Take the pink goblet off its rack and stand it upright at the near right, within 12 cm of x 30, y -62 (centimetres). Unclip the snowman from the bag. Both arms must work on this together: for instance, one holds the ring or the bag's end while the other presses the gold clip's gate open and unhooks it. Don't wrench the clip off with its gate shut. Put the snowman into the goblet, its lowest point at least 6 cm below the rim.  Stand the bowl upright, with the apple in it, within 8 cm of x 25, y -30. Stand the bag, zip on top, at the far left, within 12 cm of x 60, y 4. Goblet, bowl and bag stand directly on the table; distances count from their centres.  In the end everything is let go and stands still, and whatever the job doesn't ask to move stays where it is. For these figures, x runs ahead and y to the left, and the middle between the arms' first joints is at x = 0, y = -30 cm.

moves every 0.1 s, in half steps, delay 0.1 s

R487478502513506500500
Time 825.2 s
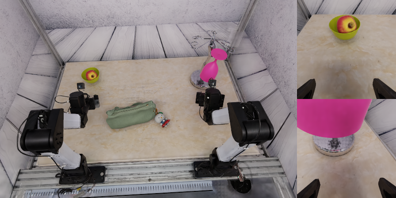C556 R581705392527547584596488476086 L412704390486548587599505513086

R473456504525514500500
R466438506536520500500
R468426506544526500500
R482426504548532502500
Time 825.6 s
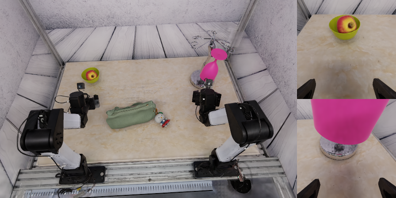C556 R576701393529539587596488473086 L412704390486548587599505513086

R489432501550536502500
R492440499550536502500
R492438499552536503500
R492432499556536504500
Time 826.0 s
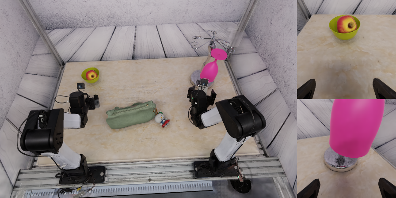C556 R571695394539522589592492461086 L412704390486548587599505513086

R491426501558534505500
R498432499547528505500
R506444496533520507500
R511458493521514505500
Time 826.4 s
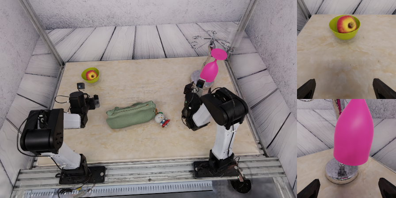C556 R568688395551502586586502449086 L412704390486548587599505513086

R506474496513508505500
R503482499509506503500
R500488500506504502500
R498492499
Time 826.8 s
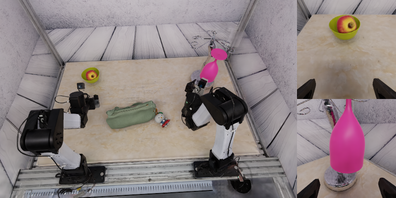C556 R569685394553499585585506447086 L412704390486548587599505513086

hold
hold
hold
hold
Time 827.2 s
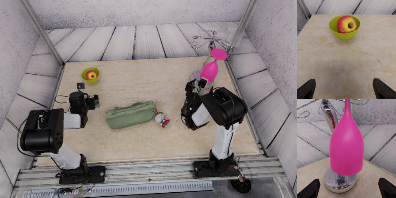C556 R569684394554498584584507446086 L412704390486548587599505513086

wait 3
R514504528502498501500
R528506554503498503500
R533506564505496504500
R541504571506496502500
R539506572504492499500
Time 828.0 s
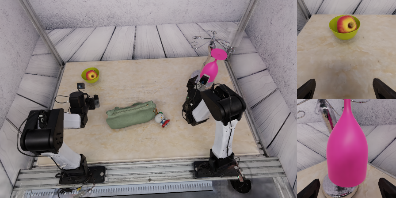C556 R573685401556497583583508445086 L412704390486548587599505513086

R527506562504492499500
R521504545503492499500
R512502532503492499500
R507500522503494499500
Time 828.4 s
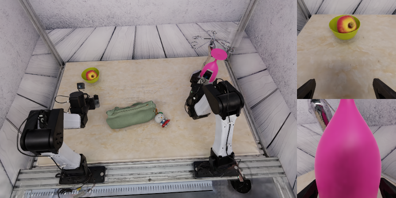C556 R578686410555495583583509446086 L412704390486548587599505513086

R506502515
R506500506
R507500504
R507498504
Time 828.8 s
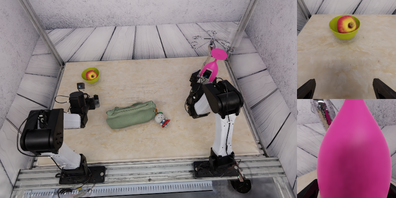C556 R578686411553494584584509447086 L412704390486548587599505513086

R507498504
R506498502
hold
hold
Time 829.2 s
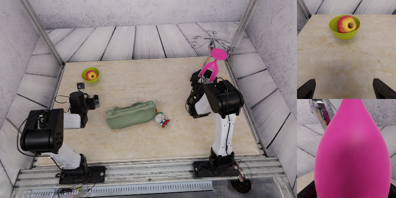C556 R579686412553494585585510448086 L412704390486548587599505513086

hold
hold
hold
R502502501500500500460
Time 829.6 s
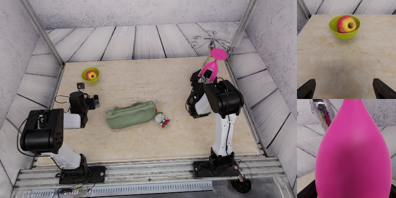C556 R578686412553494585585510448086 L412704390486548587599505513086

R500502500500500500460
R500502500500500500460
R500502500499500502460
R500502500499500502460
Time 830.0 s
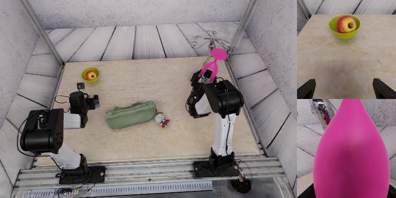C556 R579686412552493585585510448079 L412704390486548587599505513086

R501492498
R503484499
R504474499498500499490
R504466499
R504464508496500499490
R501464517
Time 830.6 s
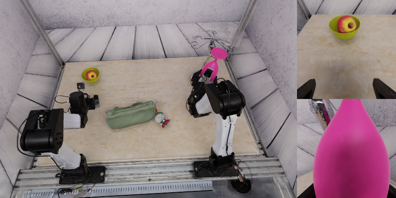C556 R579685412553495585585508448079 L412704390486548587599505513086

R499470527497500497490
R499478529
R499482523497498495490
R497490520497498495490
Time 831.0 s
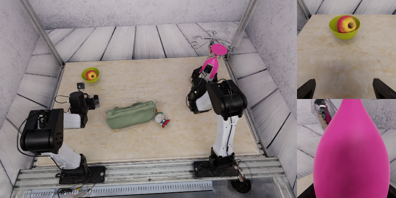C556 R579682416553496585585506447079 L412704390486548587599505513086

R498496518496500492490
R497498520496500492490
R497500516497500495490
R497498514
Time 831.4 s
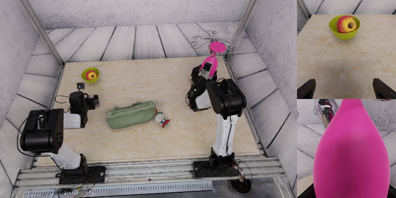C556 R579682418553496585585504447079 L412704390486548587599505513086

R495496513499500496490
R496496511
R497496508
R497494503
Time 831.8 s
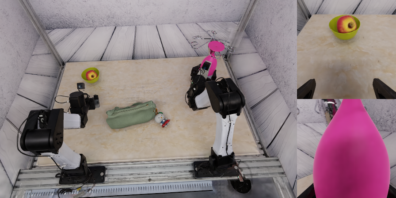C556 R579683420553496585585502447079 L412704390486548587599505513086

R497492503
R497492503
R497492503
R497492501
R497496501
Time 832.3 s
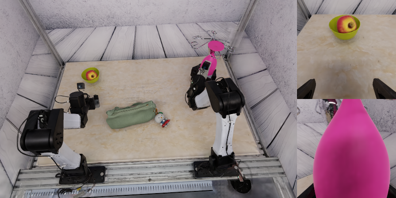C556 R579682420553495585585501447079 L412704390486548587599505513086

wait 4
R492498504
R484498505498500499490
R475500506
R467504504
R468508500
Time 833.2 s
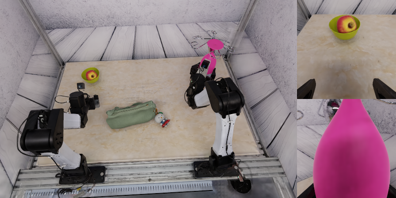C556 R577681422552494585585502448079 L412704390486548587599505513086

R477512494
R482512492
R484510490497502501490
R480510491
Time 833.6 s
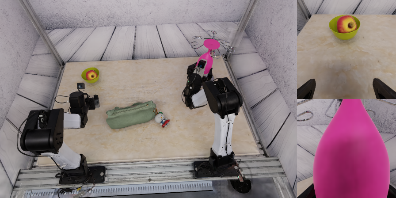C556 R573681422552494586586501448079 L412704390486548587599505513086

R480510489
R486510491
R492510493
R498508493
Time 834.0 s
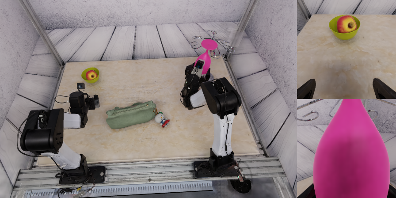C556 R570681421551494586586502449079 L412704390486548587599505513086

R498508493
R497510495
R497508495
R497508497
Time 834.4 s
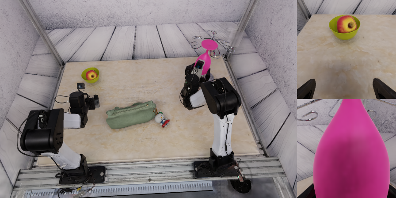C556 R570681421552495585585502448079 L412704390486548587599505513086

R499508497
R501508498
R501506498
R501504498
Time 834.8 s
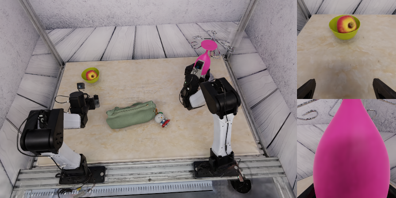C556 R570681420552495585585501448079 L412704390486548587599505513086

hold
hold
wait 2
R482500483501500503490
R464500469503500505490
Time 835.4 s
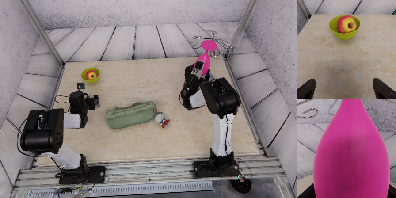C556 R570682420552496585585501448079 L412704390486548587599505513086

R454496444503500505490
R456480430506502508490
R478468440509506510490
R495452435506508508490
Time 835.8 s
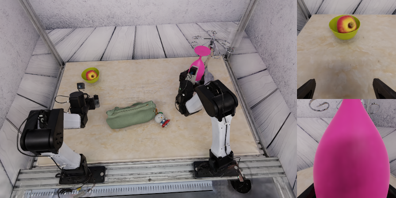C556 R561685411550499587587499450079 L412704390486548587599505513086

R502432431502508507490
R501420416498506506490
R497416415496506507490
R501450441472506465490
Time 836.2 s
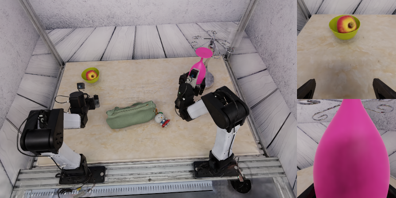C556 R560676401551500586586501449079 L412704390486548587599505513086

R506484470445506420490
R510510491425506386490
R506512496414502367490
R505502497414500361490
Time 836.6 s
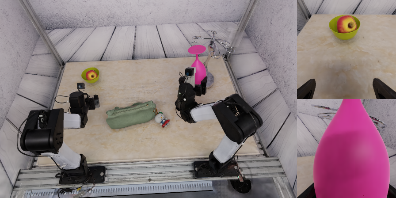C556 R559672395552502585580463452079 L412704390486548587599505513086

R505498497413500358490
R505494497414500357490
R504492499414500357490
R504492499414498357490
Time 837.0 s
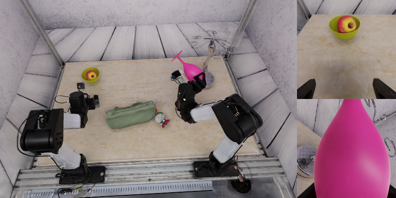C556 R559673395552503585526404487079 L412704390486548587599505513086

R504492499414498357490
R512486502423502390490
R520478505435510423490
R530472500445516450490
